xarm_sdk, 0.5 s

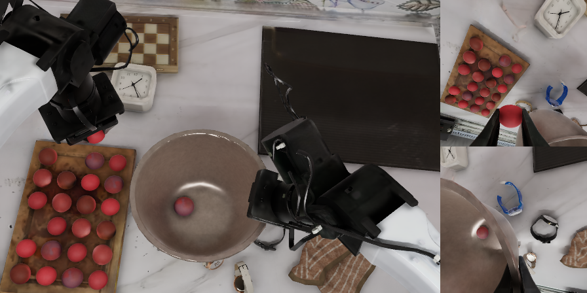R 232 -137 160, 31 26 -92, -18 -93 -32, 8. L 340 117 181, 6 -4 -100, 48 -88 7, 28. Camera -4 -7 863, 42 -9 -90, -4 -100 8
right.set_servo_cartesian([232.0, -137.3, 160.0, -160.7, -13.8, -15.7])
right.set_gripper_position(66)
left.set_servo_cartesian([339.8, 116.9, 181.5, 176.1, -2.0, 28.6])
left.set_gripper_position(231)

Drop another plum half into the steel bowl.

right.set_servo_cartesian([231.9, -137.2, 160.2, -160.6, -13.7, -15.6])
right.set_gripper_position(0)
left.set_servo_cartesian([277.2, -27.2, 207.4, 166.0, -8.7, 24.4])
left.set_gripper_position(219)
